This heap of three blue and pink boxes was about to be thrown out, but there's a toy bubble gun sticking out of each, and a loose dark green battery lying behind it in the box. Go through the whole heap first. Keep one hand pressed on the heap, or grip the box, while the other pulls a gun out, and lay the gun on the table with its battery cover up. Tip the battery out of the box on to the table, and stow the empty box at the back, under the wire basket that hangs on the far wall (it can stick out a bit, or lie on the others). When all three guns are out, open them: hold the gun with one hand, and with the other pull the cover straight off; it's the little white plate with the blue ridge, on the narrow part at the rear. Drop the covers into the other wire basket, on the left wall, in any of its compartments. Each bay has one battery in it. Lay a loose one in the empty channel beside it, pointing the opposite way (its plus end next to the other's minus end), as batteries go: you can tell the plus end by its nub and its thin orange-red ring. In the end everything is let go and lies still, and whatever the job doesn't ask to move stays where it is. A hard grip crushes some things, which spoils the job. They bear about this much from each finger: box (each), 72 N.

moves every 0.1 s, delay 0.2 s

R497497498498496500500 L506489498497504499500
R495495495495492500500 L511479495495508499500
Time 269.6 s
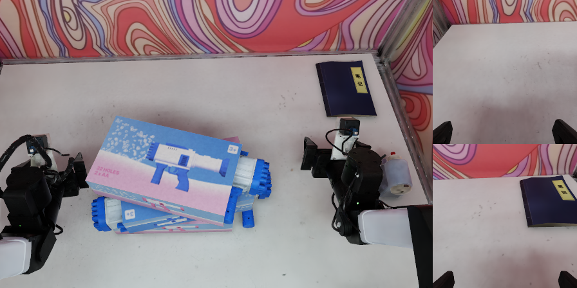C561 R568678354494537593600504505093 L413676342485543589599507513093

R492490493493488499500 L518464494493512499500
R490482492493484499500 L522454496493515499500
R488480495494484499500 L521463494490515499500
R486483494493482499500 L523473489486516500500
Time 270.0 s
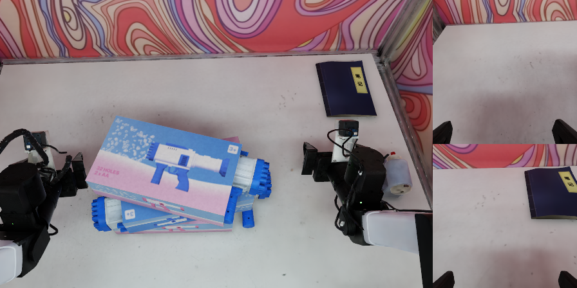C561 R568678352489544589599504511093 L416668341491545589600505507093

R485487491491481498500 L524478485483517501500
R486488490491482498500 L523477485484517501500
R485485489491481497500 L523470485486517501500
R484484488491480497500 L524467484487518501500
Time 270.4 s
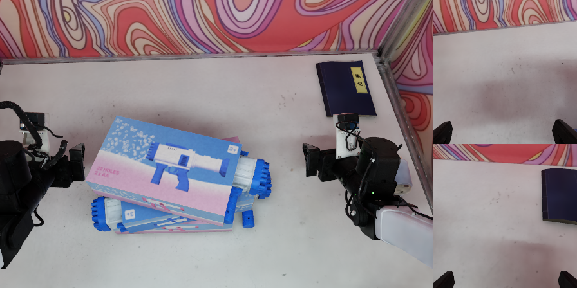C561 R565674350477550583597504525093 L422657340503553585600504494093

R486485488492481497500 L523469484487517502500
R486485487492481497500 L524466483488518502472
R486485485491480497500 L525467482487518503472
R486484486492481497500 L523471483487517503484
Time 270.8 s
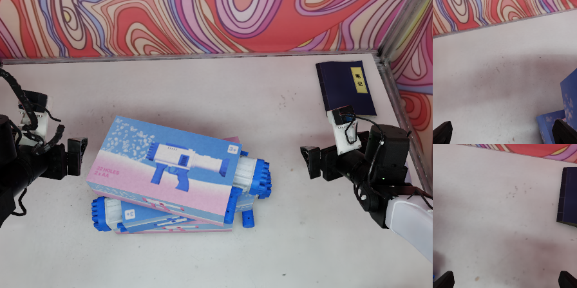C561 R562671348466558574592503539093 L428645339515561578598503479087

R486482485492481497500 L525473482486517503500
R485483482492480496500 L526475480486518503500
R486485482492482496500 L525477480487517503500
R487486482492481496500 L530480477488517504500
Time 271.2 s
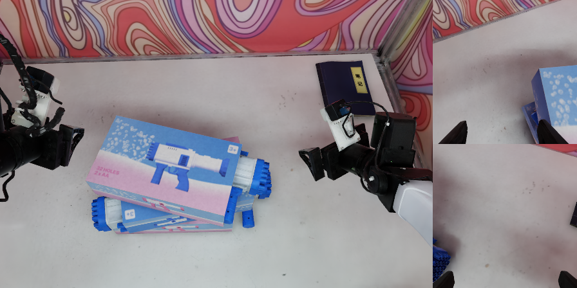C561 R559668346458566563585503553093 L435633337524569569593503464065

R486488481491481496500 L534484474487517504500
R486489482491481496500 L535487474487516504500
R485491480490481496500 L536492474488515505500
R484492478489481496500 L537497473489514505500
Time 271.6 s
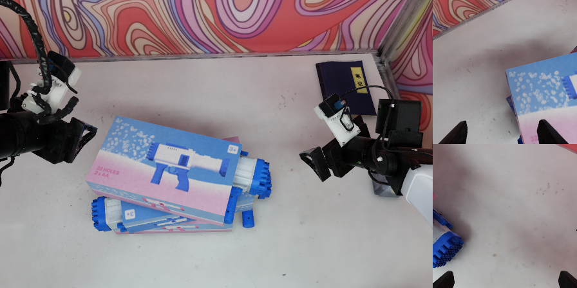C561 R557663343454572552576501565093 L445625334532576557586502450065

R482491477489481496500 L538500473490513505500
R480487475490480495500 L536503475491511506500
R479484471490480495500 L535505478492509506500
R480484470490482495500 L531506480493507505500
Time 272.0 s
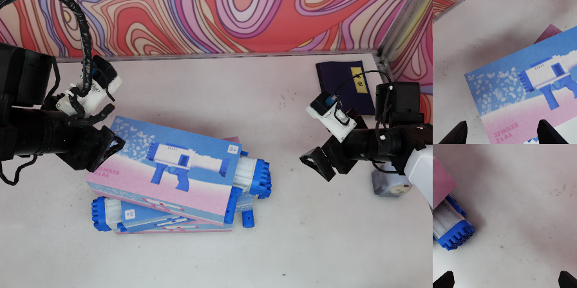C561 R554660341452578540564500576093 L459624327538582544576500435065

R478481467490482493500 L520514489495504504500
R477479464490482492500 L510521497497500503500
R479479464490484492500 L505525502
R480477462490485491500 L504524506
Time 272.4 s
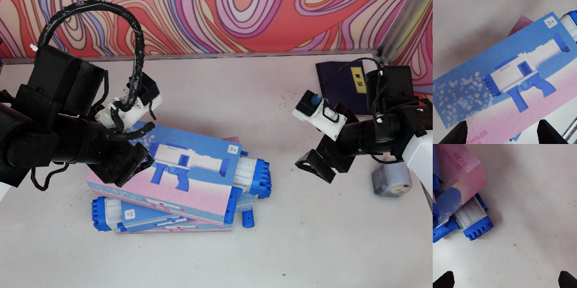C561 R548653335451583528550500587093 L471627321538586535569498428065

R482478462490486491500 L505516508
R483479463490487491500 L506509509503499498500
R488485468491490493500 L506507507
R491493471491492493500 L504504505
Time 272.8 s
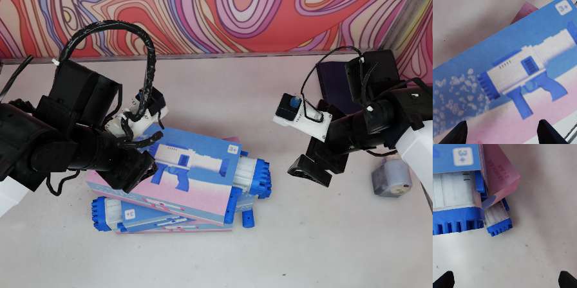C561 R540644328454587518535499594093 L471635322536588533570498429065

R491497474491493493500 L503500503
R490498477493493494500 L502500502
R493497482494495496500
R497501486495497497500
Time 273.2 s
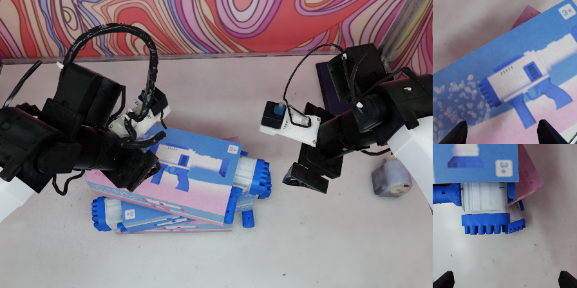C561 R535641322458590511526501596093 L472636324536587534570498429065

R498504490495499498500
R497507492496499498500
R497509492496499499500
R497512493496500499500
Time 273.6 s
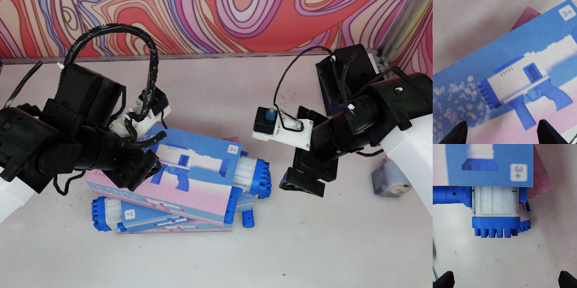C561 R534641320460591509523501597093 L472636324537586535571498429065

R497512494495500499500
R497508494496500500500
R498505494497500500500
R500505493496501500500
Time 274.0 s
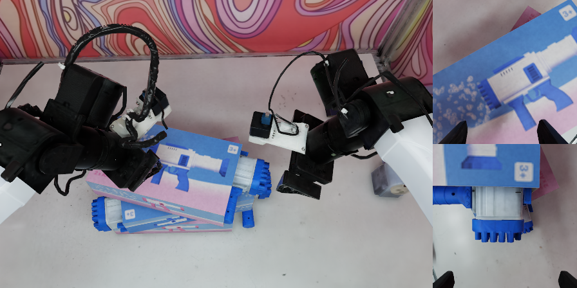C561 R533643320461592508522501597093 L472636324536586535571498429065

R500503492496500500500
R500502492496500500500
R500502492496500499500
R500502492496500500500
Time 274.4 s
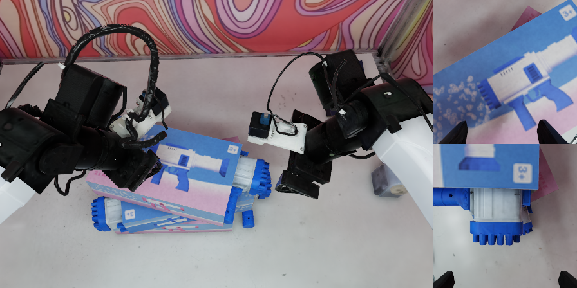C561 R532644320461592508523501597093 L472636324536586535571499429065

R500502493496500500500
R500502495
R500501496
R499501498
hold
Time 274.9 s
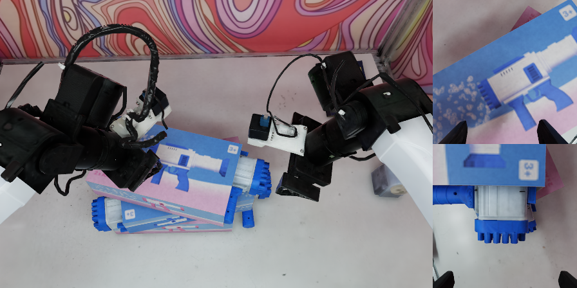C561 R532644319461592506523503597093 L472636324536586535571499429065

hold
hold
R490507502499500497500 L496506506
R481515503498501494500 L492514512
R476521506498501492500 L496518515
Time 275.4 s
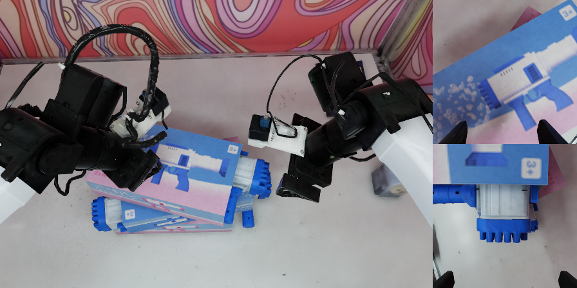C561 R533644318461592505523504597093 L472636324536586535571499429065

R478522511500503491500 L502518516
R489514513503504493500 L507512512
R494512513504504495500 L506511508
R496511513505504496500 L504510505
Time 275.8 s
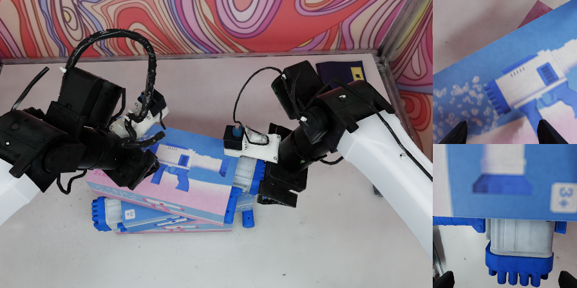C561 R524651317467594498521509597093 L471641327535587535572499430065

R497511511505503497500 L503508503
R496513510504502497500 L503508503
R496511510504501498500 L503508502
R496510511504501498500 L502508502
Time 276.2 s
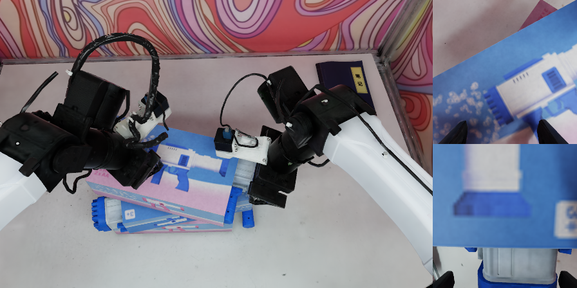C561 R522655318469595499523508597093 L471644328536587535572499430065

R497508510504501498500 L502507502
R499505509504501499500 L502508501
R501502508504501499500 L502511501
R501501507504501498500 L502514501
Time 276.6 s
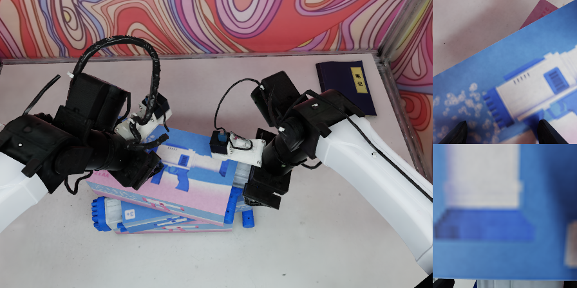C561 R520658319470595499524508597093 L471645328536586536572499430065

R502499507504501498500 L502517501
R502499507504500498500 L502517501498502501500
R502499506503500499500 L502517502497502501500
R501499504 L501517502496502502500
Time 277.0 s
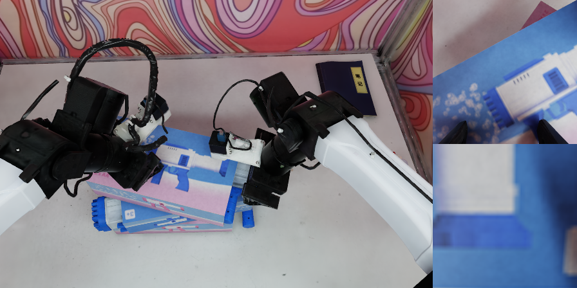C561 R520659319470595501524507597093 L471644328537585538572500430065

R501499503502500500460 L501517502496502502500
R501499502501500500460 L502517501496502502500
R500499501500500500460 L502517501496502502500
R500499499500500500460 L502517501496502502500
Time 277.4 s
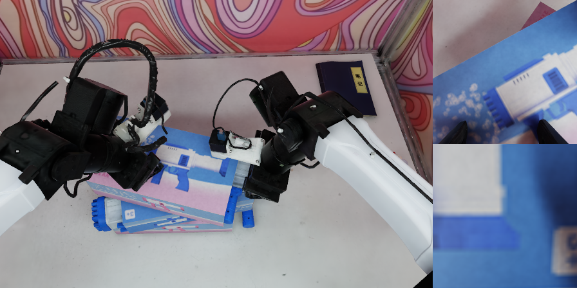C561 R520659321471596503525504597067 L471644328537585538571500430065

R500499499500500500460 L501517502496502502500
R500499499500500500460 L501518502496502502500
L501517501496502502500
L502518501496502502500
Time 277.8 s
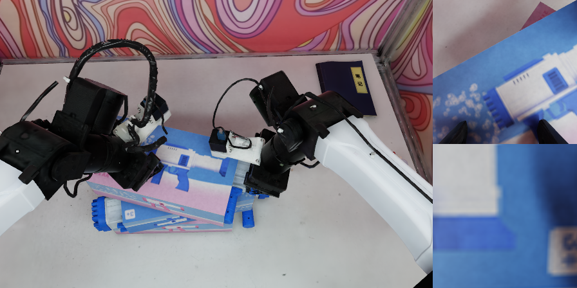C561 R520659321471596503525504597058 L471644328537585538571500430065

L502518501496501502500
L501518501496501502500
L501517502496501502500
L500518502496501502500
L501518502496501502500
L501518502496501502500
R504499498 L501518502496501502500
R508498497 L501518502496501502500
R522497493 L501518502496501502500
R535497488500499501490 L501518502496501502500
R536496488 L501518502496501502500
R542495486 L501518502496501502500
R541495485 L500518501496501502500
R539494486500498502490 L499518501496501502500
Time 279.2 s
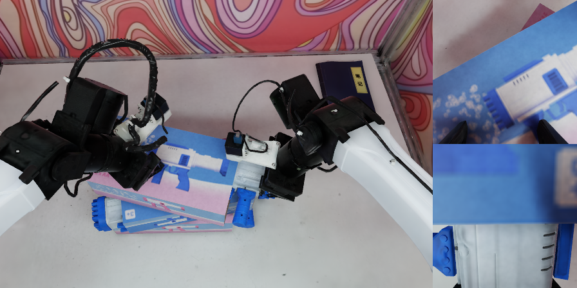C561 R528659319470595503525504597058 L472644328538584538571500430065

R542493487501497502490 L499518500495501503500
R542492489501495503490 L500518500495501503500
R536491491502494504490 L500518500495501503500
R535490497503490505490 L499518500496501503500
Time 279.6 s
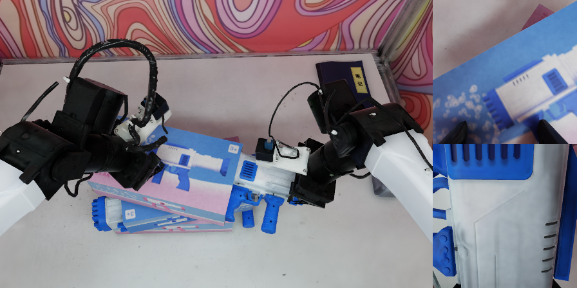C561 R542659316472596502526506596058 L472644328538584538571500430065

R534490503503486505490 L499518500495501503500
R529490507503485506490 L499518500495501503500
R528489513503483507490 L499518500495501503500
R528489516503481507490 L499518500495501503500
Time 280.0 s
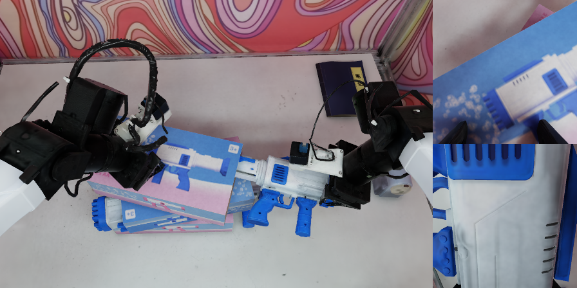C561 R554659315472596500522506597058 L472644328538584538571500430065

R526488515503482508490 L499518500495501503500
R527486515502484509490 L499518500495501503500
R528484514502487510490 L499518499495501503500
R524484513502490510490 L499517499495501503500
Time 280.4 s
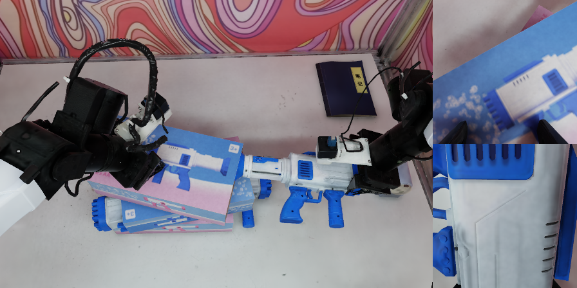C561 R568659321472596496506506600058 L472644328538584539571500430065

R516491518502501510490 L499517499495501503500
R507498523500511510490 L499517499495501503500
R497499518499511510490 L499517499495501503500
R496501525501516510490 L499502499495501503500
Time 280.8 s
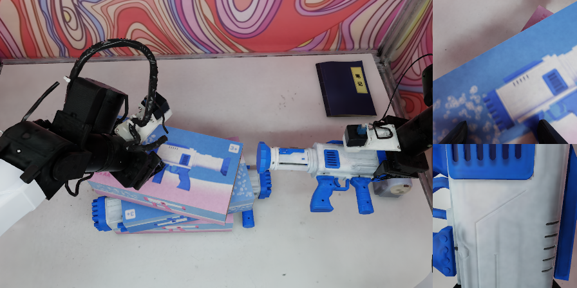C561 R580658328472596497502504600058 L472644328538584539571500429065

R497501530502520509490 L498487498495501503500
R496498528503519509490 L498485498495501503500
R495499531504520509490 L484479497498502502500
R494499531504521509490 L470477494
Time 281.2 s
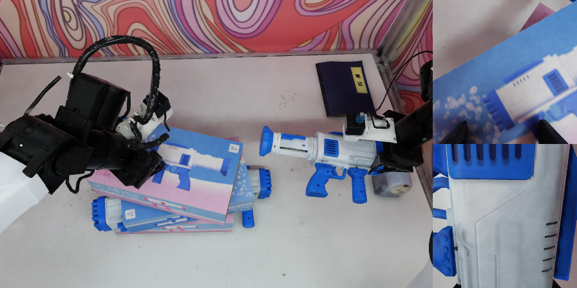C561 R582662334472596499515506599058 L472644329537586536571499429065

R493498532504521509490 L463476494
R490499534505521509490 L460476492501504499500
R488498535506521509490 L461477489502506497500
R486498536506521508490 L459481488502507497500
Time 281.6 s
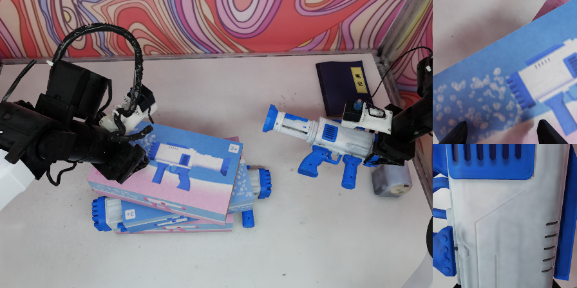C561 R584666340472596504533506594058 L463642329534588533572499431065

R485498537506520508490 L458486487502507498500
R486500537506521508490 L459491486501508498500
R488499539507521507490 L461495484500509498500
R490498541508522506490 L462496484499509498500
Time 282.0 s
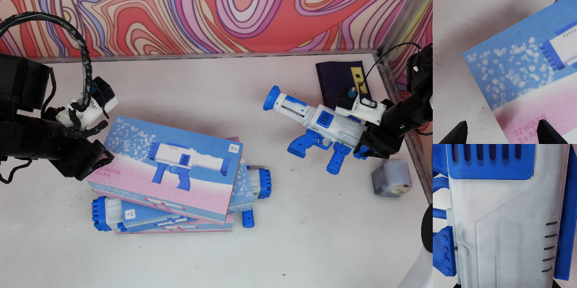C561 R582669347473596509550507586058 L448638329535587535572500430065

R490498543508522505490 L463495484500509498500
R492498542508521504490 L468494484500509497500
R491498547509523503490 L470493486500509497500
R490498552510526502490 L471493487501509497500
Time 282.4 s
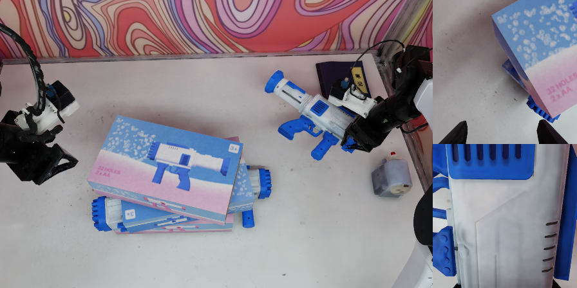C561 R580673353474596513566508574058 L433639327535587534570499429065

R485498557511528502490 L476492490501509497500
R481498559512530502490 L482492492501508497500
R477498559512530502490 L494491494501507497500
R475496559513531502490 L502490494501506496500
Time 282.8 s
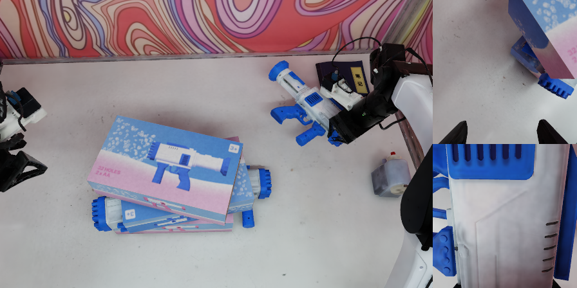C561 R576680361479597516582508557058 L421639324536588532568499427065

R477497557513529501490 L505490495501504496500
R481496553513526501490 L505490496501503496500
R489491545513519501490 L504490497501502496500
R496492538511514500490 L504490497501502496500
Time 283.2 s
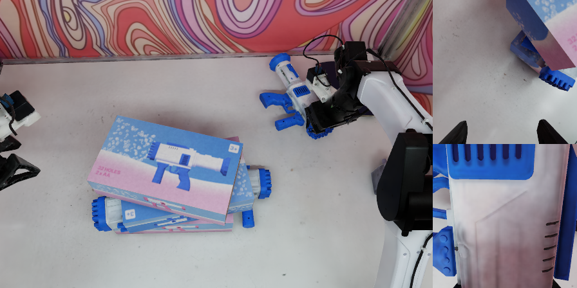C561 R567687370487597519594506535058 L420639323537588531565499424065

R501491533510509500490 L504492498500501497500
R502494531509506500490 L503496498
R503494526508504500490 L502499499
R502492522507503500490
